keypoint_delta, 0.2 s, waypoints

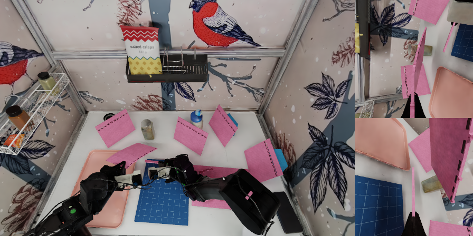R -91 767 412, -70 38 61, 15 -75 64, 2. L -230 670 357, 24 32 92, 12 93 -36, 2. Camera 875, -1 74 67, 100 2 0

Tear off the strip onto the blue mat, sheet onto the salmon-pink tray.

R484523519525536494526549493 L500507481427508504426517501
